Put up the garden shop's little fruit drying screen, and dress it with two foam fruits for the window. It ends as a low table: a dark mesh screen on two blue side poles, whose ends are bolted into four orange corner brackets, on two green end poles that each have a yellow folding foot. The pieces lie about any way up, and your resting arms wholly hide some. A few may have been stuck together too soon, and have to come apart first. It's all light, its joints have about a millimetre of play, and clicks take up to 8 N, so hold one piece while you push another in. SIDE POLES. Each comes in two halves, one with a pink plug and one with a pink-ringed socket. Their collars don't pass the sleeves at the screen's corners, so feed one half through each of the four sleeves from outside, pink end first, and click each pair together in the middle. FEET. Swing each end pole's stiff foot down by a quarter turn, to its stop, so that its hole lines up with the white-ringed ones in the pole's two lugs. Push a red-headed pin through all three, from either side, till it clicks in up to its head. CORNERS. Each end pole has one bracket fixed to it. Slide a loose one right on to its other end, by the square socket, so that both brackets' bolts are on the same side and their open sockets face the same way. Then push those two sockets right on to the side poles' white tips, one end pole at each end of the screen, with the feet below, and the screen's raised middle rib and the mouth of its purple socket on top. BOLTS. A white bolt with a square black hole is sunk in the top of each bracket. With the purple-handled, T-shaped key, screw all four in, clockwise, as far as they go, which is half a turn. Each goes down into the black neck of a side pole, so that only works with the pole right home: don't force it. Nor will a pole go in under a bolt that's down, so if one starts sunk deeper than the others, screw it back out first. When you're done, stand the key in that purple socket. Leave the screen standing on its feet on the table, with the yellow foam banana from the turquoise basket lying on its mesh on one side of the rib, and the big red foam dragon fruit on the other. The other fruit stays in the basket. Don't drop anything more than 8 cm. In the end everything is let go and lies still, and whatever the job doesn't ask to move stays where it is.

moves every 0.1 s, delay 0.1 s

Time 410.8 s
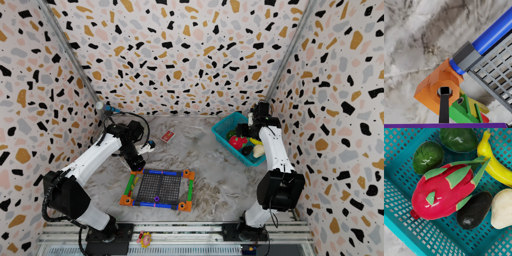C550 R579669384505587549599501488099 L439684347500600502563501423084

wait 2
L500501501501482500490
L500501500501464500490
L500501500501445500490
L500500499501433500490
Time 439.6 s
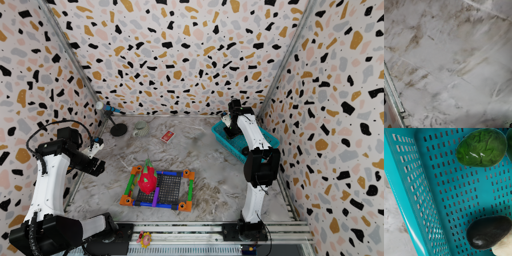C550 R569684394512596526588478543043 L395671337493597525595514471097

R574520533499488489500
R574521528499489489500
R563520521498490490500
R553518518499491491500
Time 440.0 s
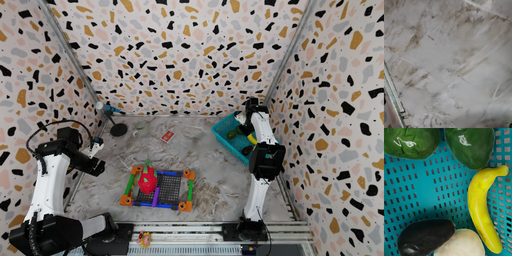C550 R593688401519595526582470548043 L395671337493597525595514471097

R531515515499492494500
R515513513499494496500
R505511513500495498500
R502511512500497499500
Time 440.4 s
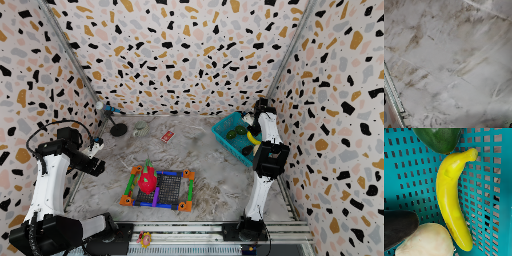C550 R601689402522594526578467552043 L395671337493597525595514471097

R502511511
R502512511
R501511509
R500507505
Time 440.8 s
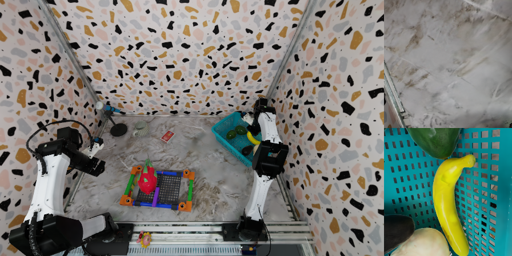C550 R601692404522594526578467553043 L395671337493597525595514471097

R500501503
R500497502
R500497501
hold
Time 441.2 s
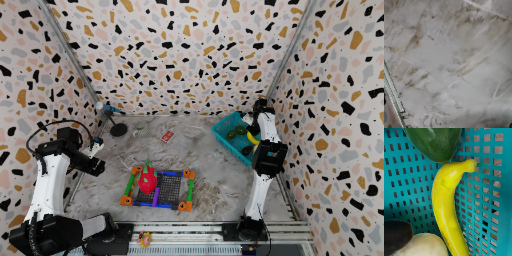C550 R601692405522594527577466553043 L395671337493597525595514471097

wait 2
R500514497499498495494
R501529495498496490494
R501533493497496490500
R506523501501497492500
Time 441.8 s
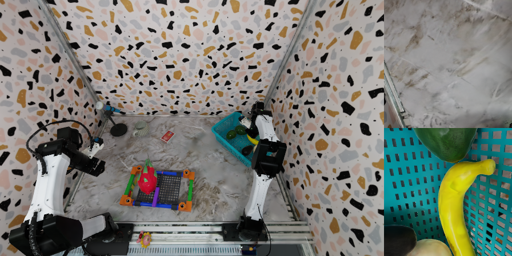C550 R600704402525594521574467559037 L395671337493597525595514471097

R512507511506499494500
R514507512506500496500
R512512507503500497500
R510517502
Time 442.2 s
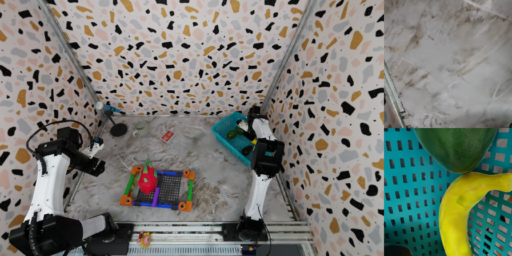C550 R602704407529591528571460558037 L395671337493597525595514471097

R510522499
R510523497
R510521496497502500500
R509519496
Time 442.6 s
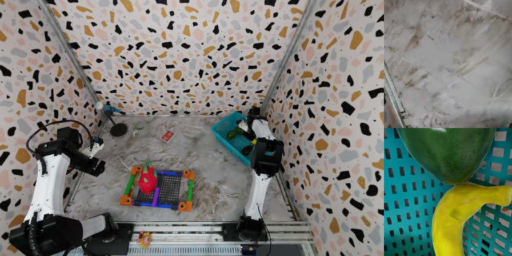C550 R603709408530591528570459558037 L395671337493597525595514471097

R508518496
R508518496
R508514496
R507512495
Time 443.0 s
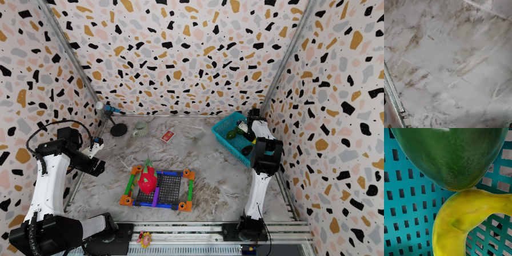C550 R604711409530591528571459558037 L395671337493597525595514471097

R506510494
R506509494
R505510494
R505510494
R505509494
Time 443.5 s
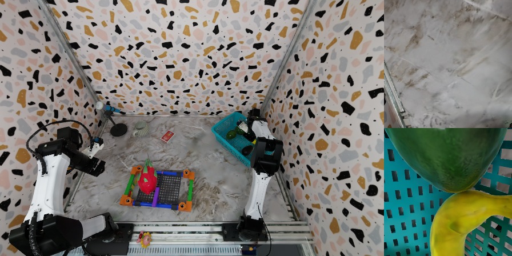C550 R605712409530591528571459557037 L395671337493597525595514471097

R503508495
R501504497
hold
hold
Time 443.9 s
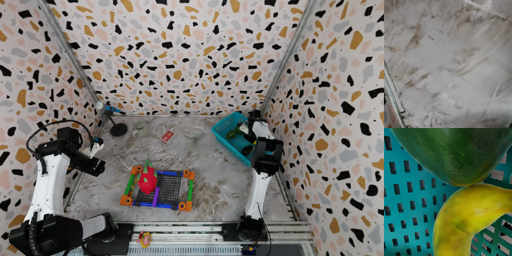C550 R605714408530592526571460558037 L395671337493597525595514471097

hold
R501503501
R504507501
R504507501
R504509501
R504508502
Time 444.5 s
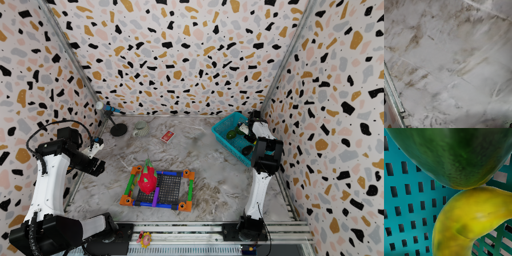C550 R606716408530592526571460558037 L395671337493597525595514471097

R504508502
R504508503
R504508503
R503507503
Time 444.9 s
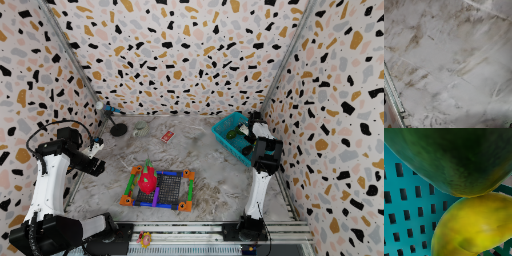C550 R607718408531592526571460558037 L395671337493597525595514471097

R502504502
R501502502
hold
hold
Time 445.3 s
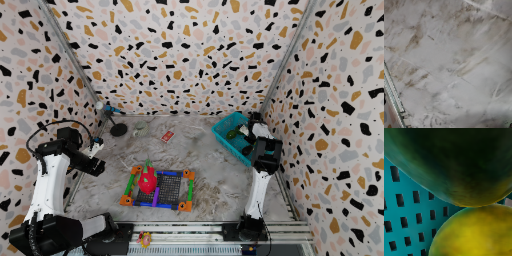C550 R608719409531592526571460558037 L395671337493597525595514471097

R501500501501499501495
R501499501501500501495
R500500501501500501491
R499500500500500500491
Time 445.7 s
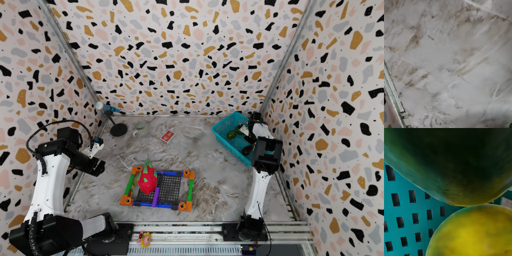C550 R608719409531592526571460558028 L395671337493597525595514471097

R499500500500500500491
R499500500500500500491
R499500500500500500491
R499500500500500500491
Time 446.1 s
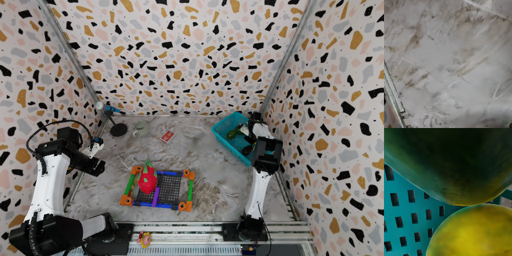C550 R608719409531591526571460558024 L395671337493597525595514471097

R499500500500500500495
R499500500500500500495
R499500500500500500495
R499500500500500500506
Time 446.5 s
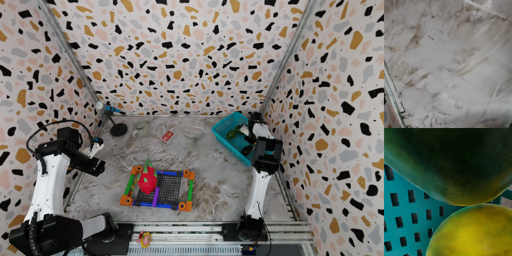C550 R608719409531591526571460558024 L395671337493597525595514471097

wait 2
R500492501
R500485501
R499475501
R500465502
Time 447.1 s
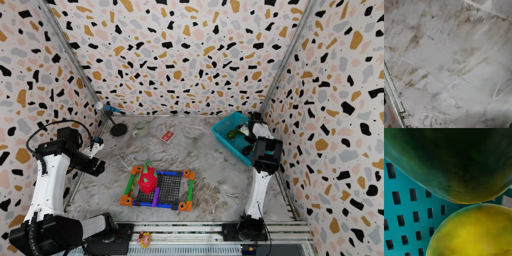C550 R608718408531592525571460558024 L395671337493597525595514471097

R499451501
R498439498
R490424491
R484411484
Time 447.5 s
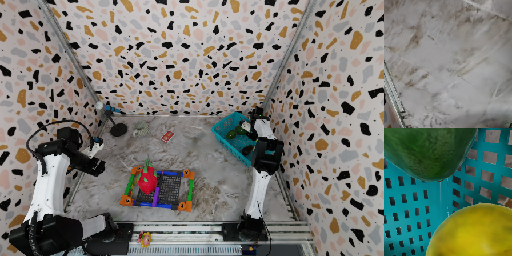C550 R608705409530592525571461558024 L395671337493597525595514471097

R463415472501502503500
R445423463501503506500
R430446454498507510500
R423469450495510514500
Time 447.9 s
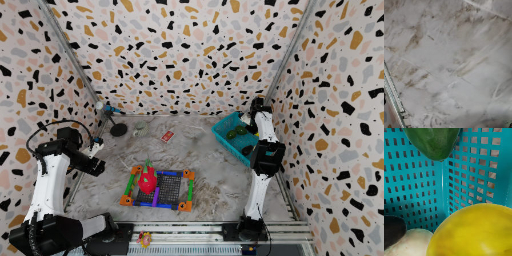C550 R595686403528593526573462557024 L395671337493597525595514471097

R423488448492513517500
R425496447492515518500
R426494447493516518500
R425489447494517518500
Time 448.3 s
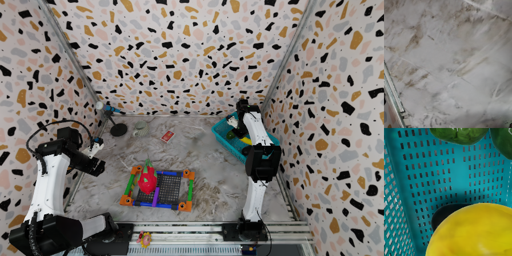C550 R571687388516598513582480553024 L395671337493597525595514471097

R424485450495518518500
R424487450495518519500
R425490449494518519500
R425491449493519519500
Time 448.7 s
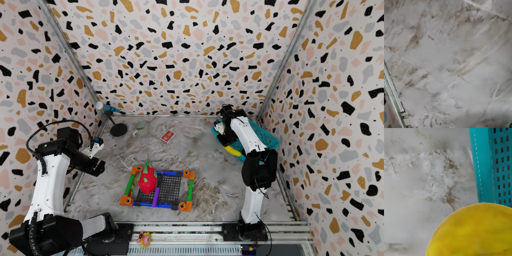C550 R547687373502600506590496543024 L395671337493597525595514471097

R424490451493519519500
R424490452493519519500
R424490453493519520500
R424489455493519520500
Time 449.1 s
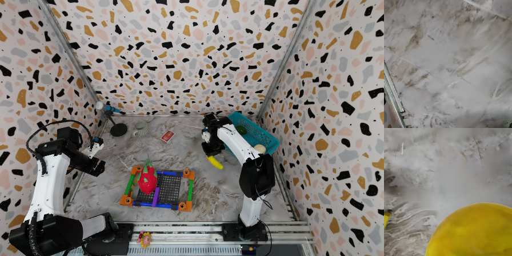C550 R524688358488599498595512530024 L395671337493597525595514471097

R423489457493519520500
R422489458493519521500
R422489458493519521500
R422488459493519521500
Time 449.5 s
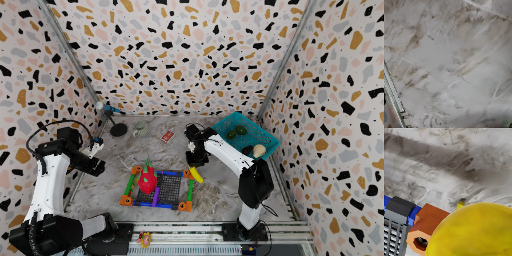C550 R501690342473596493595528515024 L395671337493597525595514471097

R423489460493518521500
R425491460492516522500
R442501472493513518500
R457509485495511515500
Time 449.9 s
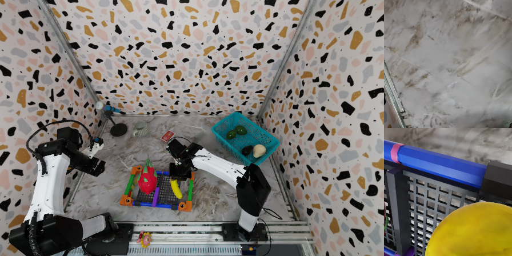C550 R480693327460591489591541501024 L395671337493597525595514471097

R473506498498508511500
R483503504500505508500
R487500504501502507500
R491502502500501505500
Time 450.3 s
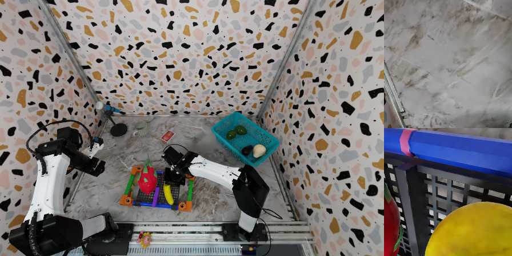C550 R475697327453588491588547494024 L395671337493597525595514471097

R493503500500500504500
R494502500500500503500
R494500500500499503500
R494498500500499503500
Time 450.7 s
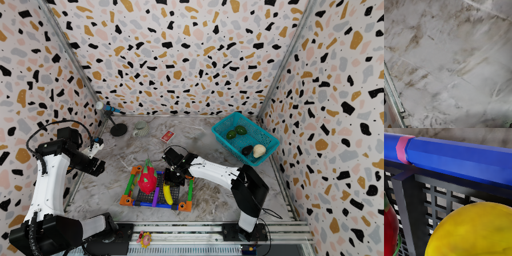C550 R475699327452587492588547493024 L395671337493597525595514471097

R495497499499499503500
R495497499
R496497498
R496497498
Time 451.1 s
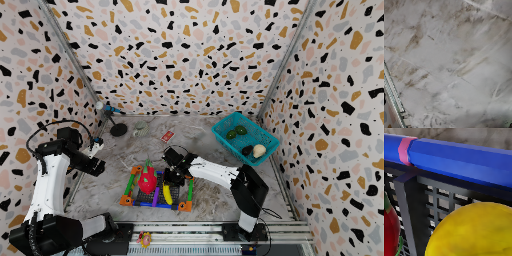C550 R474699327452587492588548493024 L395671337493597525595514471097

R496497499
R497498500
R498498500
R499498501
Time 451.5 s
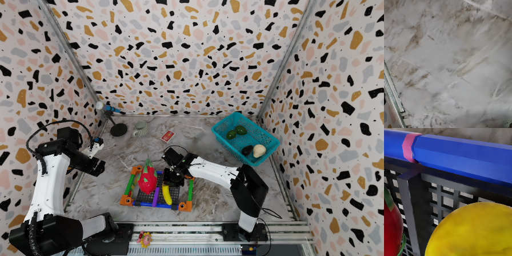C550 R474699326451586490587549493024 L395671337493597525595514471097

R499498500
R499498501
hold
R499498501
R499498501
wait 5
R500499501501500500518
R500499500501500500518
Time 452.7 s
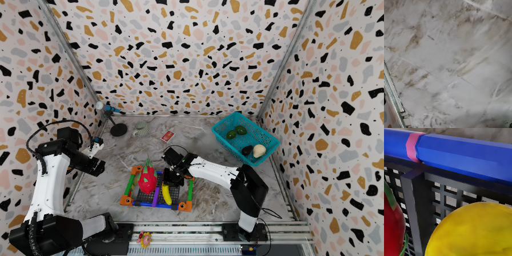C550 R474698327450586490587549494030 L395671337493597525595514471097

R500500500501500500511
hold
hold
hold
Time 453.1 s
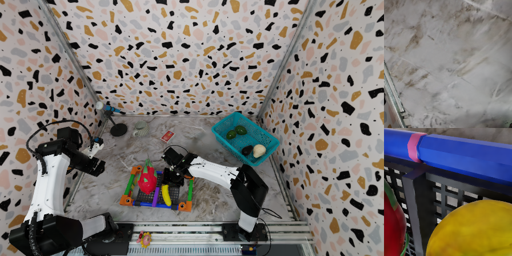C550 R473698327450586491587550494041 L395671337493597525595514471097

R505494500
R509488499
R514480500
R518472500
R526465509501502500500
R534462518500505500500
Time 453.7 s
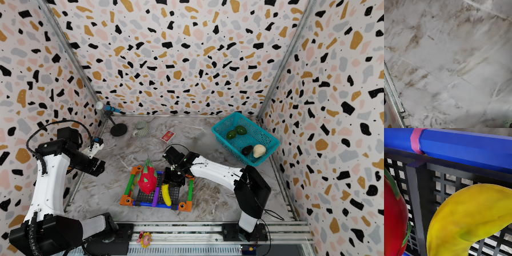C550 R476693327450586492587550493041 L395671337493597525595514471097

R548467531499511500500
R558473539498516499500
R567478540498519499500
R569479538498520499500
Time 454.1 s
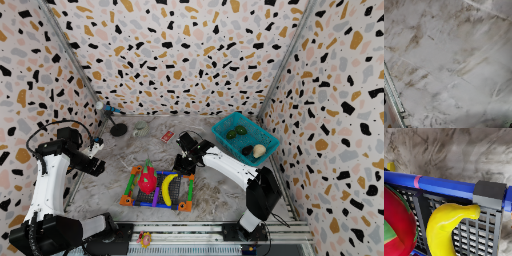C550 R492684343449586502584550477041 L395671337493597525595514471097

R570478531499521500500
R571478527499521501500
R573478521499522501500
R574480517499522501500
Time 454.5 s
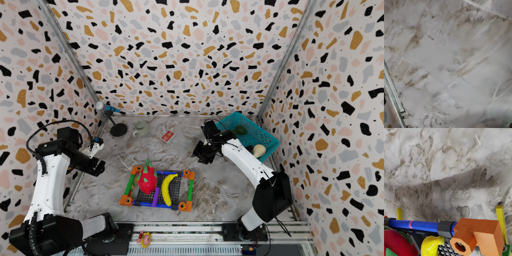C550 R519678358453586518572549451041 L395671337493597525595514471097

R574480510499522501500
R573480504499522501500
R562482497499518501500
R551484493499515501500
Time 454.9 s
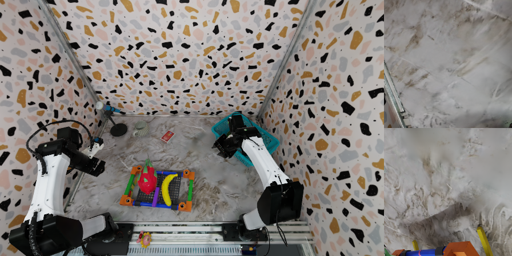C550 R544673363460586530556549434041 L395671337493597525595514471097

R528490491499507502500
R511494491
R500495492
R498496493
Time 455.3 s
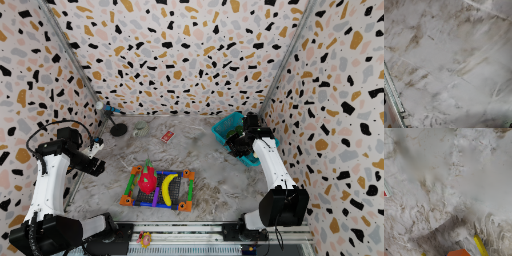C550 R549672363461586532552549430041 L395671337493597525595514471097

R498496494
R498496494
R498496495
R499496496
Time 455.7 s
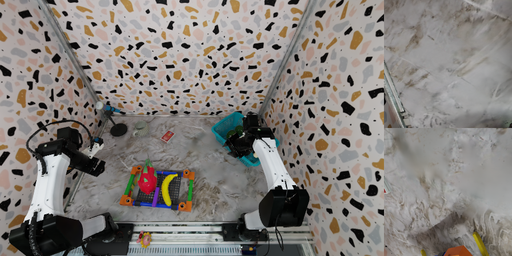C550 R548672361460586531553549431041 L395671337493597525595514471097

R500498498
hold
hold
hold
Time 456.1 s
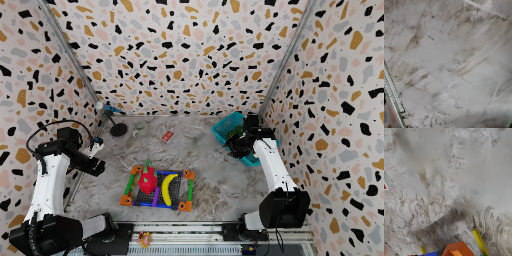C550 R548671361459586531553550431041 L395671337493597525595514471097

hold
hold
hold
hold
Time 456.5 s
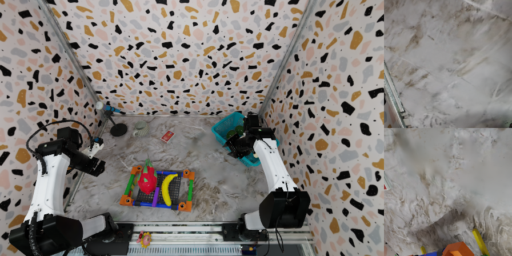C550 R548671361459586531553550431041 L395671337493597525595514471097

hold
hold
hold
hold
